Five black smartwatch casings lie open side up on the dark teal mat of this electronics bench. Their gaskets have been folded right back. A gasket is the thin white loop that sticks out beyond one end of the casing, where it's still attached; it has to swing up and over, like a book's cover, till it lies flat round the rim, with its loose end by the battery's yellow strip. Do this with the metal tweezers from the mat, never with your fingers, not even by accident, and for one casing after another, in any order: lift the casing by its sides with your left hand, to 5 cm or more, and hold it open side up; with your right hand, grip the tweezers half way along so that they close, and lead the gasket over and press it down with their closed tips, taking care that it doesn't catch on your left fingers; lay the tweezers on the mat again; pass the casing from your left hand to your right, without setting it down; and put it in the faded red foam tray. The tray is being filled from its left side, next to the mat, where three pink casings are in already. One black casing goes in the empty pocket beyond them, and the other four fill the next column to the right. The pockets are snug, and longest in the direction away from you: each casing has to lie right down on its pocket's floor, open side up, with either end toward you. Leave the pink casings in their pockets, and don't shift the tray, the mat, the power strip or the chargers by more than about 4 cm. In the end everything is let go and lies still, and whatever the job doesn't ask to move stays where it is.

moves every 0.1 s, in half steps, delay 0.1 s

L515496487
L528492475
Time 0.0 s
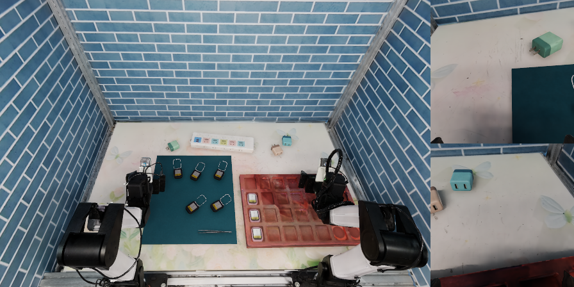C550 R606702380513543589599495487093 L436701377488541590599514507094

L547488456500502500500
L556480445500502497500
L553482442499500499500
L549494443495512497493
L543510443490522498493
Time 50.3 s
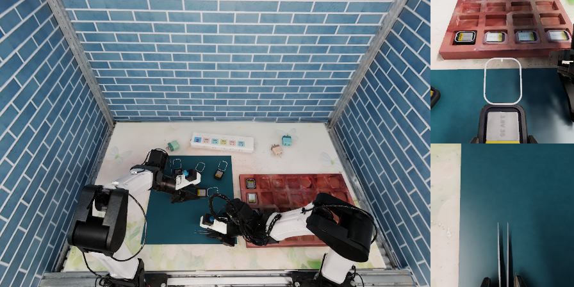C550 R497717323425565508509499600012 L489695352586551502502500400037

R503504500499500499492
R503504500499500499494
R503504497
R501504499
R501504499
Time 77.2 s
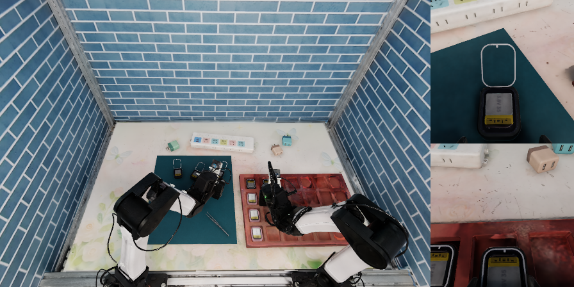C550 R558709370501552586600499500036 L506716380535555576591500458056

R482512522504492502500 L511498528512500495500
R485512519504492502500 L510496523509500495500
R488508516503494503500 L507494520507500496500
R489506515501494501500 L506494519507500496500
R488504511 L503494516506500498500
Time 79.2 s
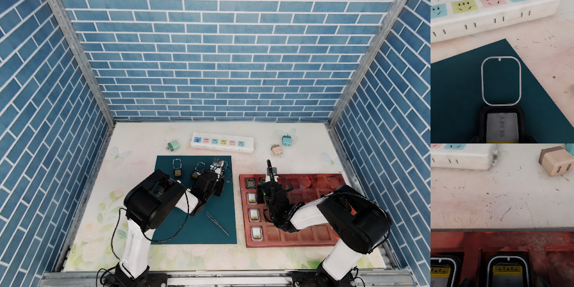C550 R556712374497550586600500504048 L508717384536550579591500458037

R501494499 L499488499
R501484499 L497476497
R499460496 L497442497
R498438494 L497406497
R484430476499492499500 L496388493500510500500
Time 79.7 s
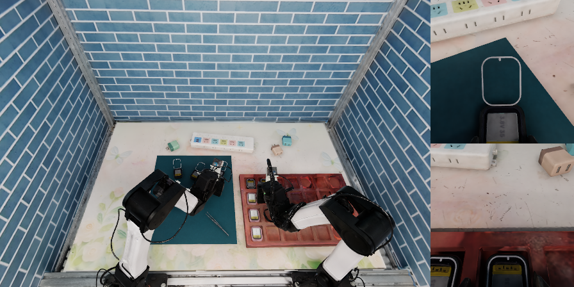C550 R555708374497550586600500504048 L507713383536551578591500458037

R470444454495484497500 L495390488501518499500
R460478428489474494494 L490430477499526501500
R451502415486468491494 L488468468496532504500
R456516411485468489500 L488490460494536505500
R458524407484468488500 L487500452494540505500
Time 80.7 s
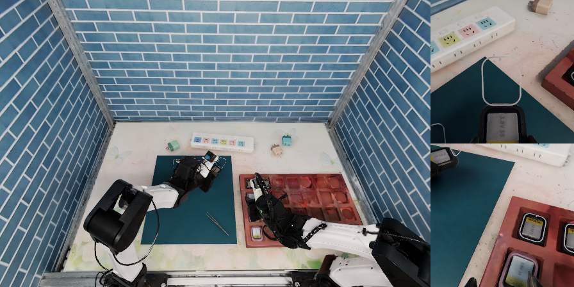C550 R535699349467556576592499540037 L502699377561550562571501430037

R463514413489468491494 L495488446500546500500
R463516413489470491494 L495488443499548501500
R464516414489470491500 L495488443497546500500
R463514416488470492500 L494486442497548500500
R462506424490472495500 L495482443499548499500
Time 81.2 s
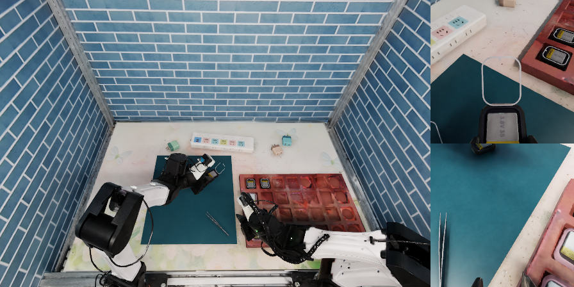C550 R526701334455561565581497558030 L499699372572551547555501416037

R463498434490476498500 L497478449500544497500
R472492453493484501500 L502472460502536496500
R478494463496488501495 L500468457502540496500
R484498466494490500495 L497468454502544496500
R485498471496492498500 L494470454502542496500
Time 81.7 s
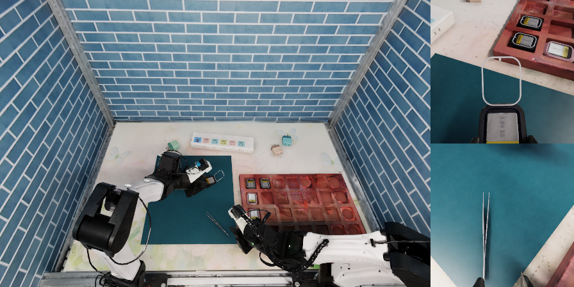C550 R520702324447564555571498570026 L496698366580552529533501406037

R490498480 L494478451499540496500
R495498488 L497486449495536497500
R501500492 L497488452495534497500
R501498492 L498490456492530497500
R499498493 L497494460492526497500
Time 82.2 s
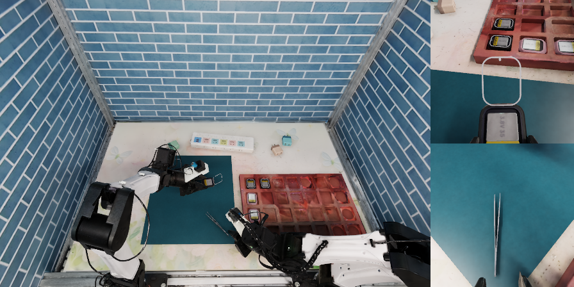C550 R519702322446565554570498572026 L494695362584552515515504401037

R499498493 L497494460490524495500
R499496496 L495492461490524495500
L499490466490518495500
L502488472490514495500
L503488473489508494500
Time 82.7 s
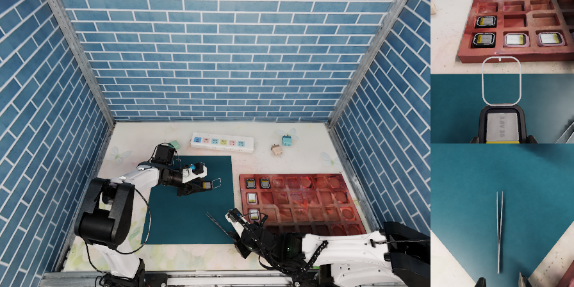C550 R518702321446566553569499572026 L493696360585553507505504400037

L504488478489506494500
L504488480489504494500
R501496501 L505488482489504494500
L504488486492504494500
L502490490495502497500
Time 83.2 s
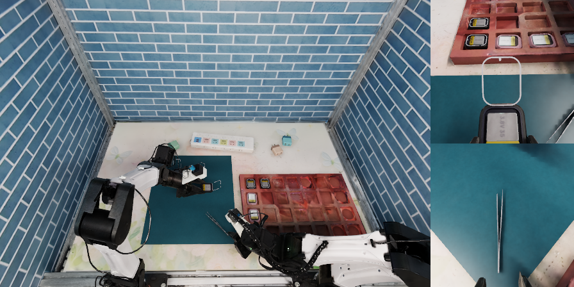C550 R519702321447566553570499572026 L493695358586552503503501400037

L500494494
hold
hold
hold
hold
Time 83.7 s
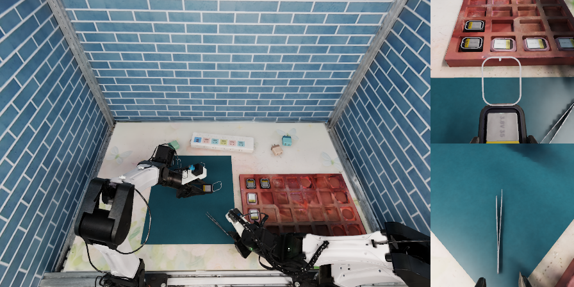C550 R519702321446566553570499572026 L494695357586551501502499400037

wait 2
R494506505
R490512509
R473524524
R457536536499502501500
R443540548
R433534551501500507500
R430526548504498510500
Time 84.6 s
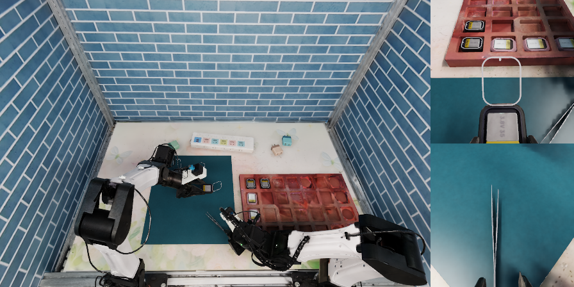C550 R514710327451569554572497570026 L494695357586551501502499400037

R435524544502496511500
R447520534502496511500
R460520527502496509500
R471516518501496507500
R478516514501496504500
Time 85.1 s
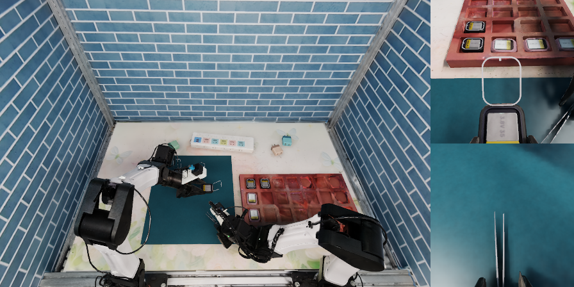C550 R506716332449567555572498569026 L494694357586551501502499400037

R485512513
R488512511
R491510508
R493508507
R493508507499498501494
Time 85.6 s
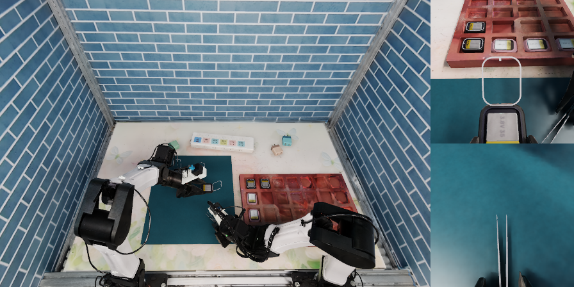C550 R504716333448566555572499570026 L494694357586551501502499400037

R493508507499498501494
R494508505499498501487
R497508505499498501488
R499504501499498501491
R499502501500498500494
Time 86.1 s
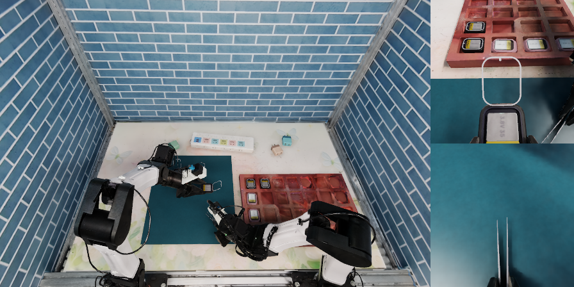C550 R504717334448565554572499570007 L494694357586551501502499400037

R499502499500498500495
hold
hold
hold
R503502500499500499504
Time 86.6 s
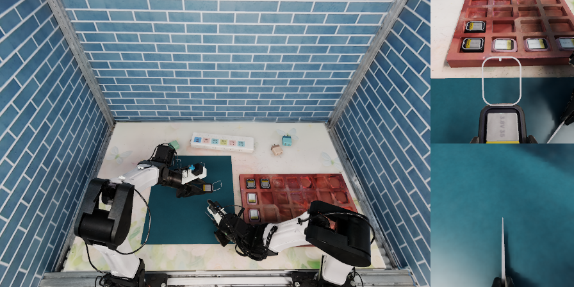C550 R503717334447565554571500571003 L494694357586551501502499400037

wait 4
R503492500
R503480500
R504450499
R504420499
R510400499495502507500
R518402500488504511500
R541432495474506510500
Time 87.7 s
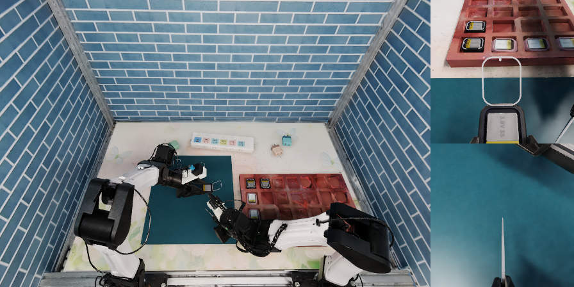C550 R503706334445564553571502571003 L494695357586551502502499400037

R554456492462506512500
R557466487455506516500
R556468482452506521500
R555470475450504522500
R556474472450504522500
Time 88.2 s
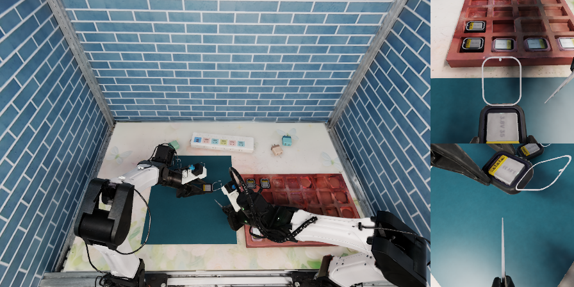C550 R513693337439567543573526563003 L494695357586551502502499400037

R538486480456502517500
R521496484465498512500
R505502490473496505500
R498496494481496506500
R490492501488498505500
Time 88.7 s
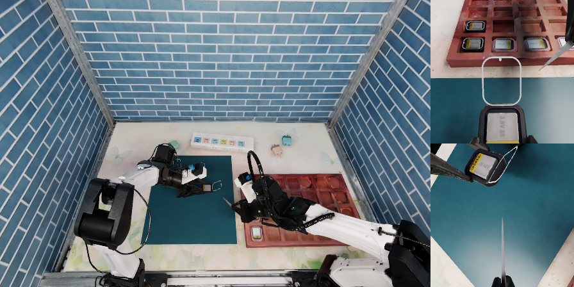C550 R519692337435569532572542554003 L494695357586551502502499400037

R490492504493498504500
R488492508
R488490511
R490490509
R493490504
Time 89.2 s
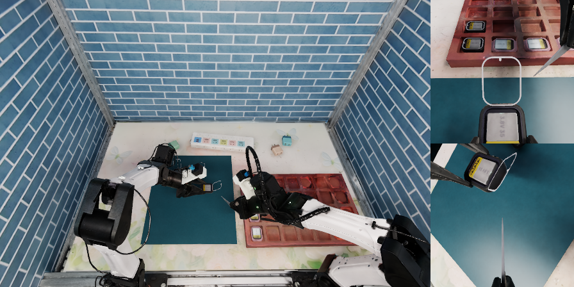C550 R517692339435570529572545553003 L494695357586551502502499400037

R496492501
R497490500
R497490500
R497490500
R497490500
R497492500
R499494499
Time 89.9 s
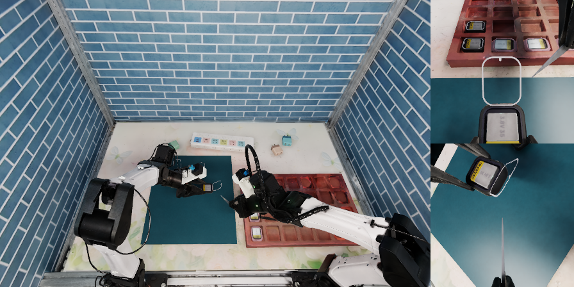C550 R517691340434569529571546553003 L494694357586551502502499400037

hold
hold
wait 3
R497496503
R495496507
R490496519
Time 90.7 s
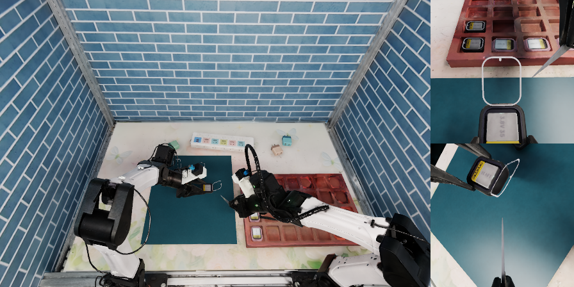C550 R517691340434570529571546553003 L494694357586551502502499400037

R487500530
R485504535
R487504530
R485494516
R484486509
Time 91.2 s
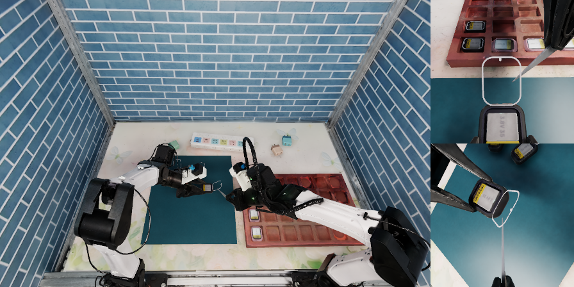C550 R514688346433568530571547552003 L494694357586551502502499400037

R480488502
R476494497
R473504494
R471510491
R469518492
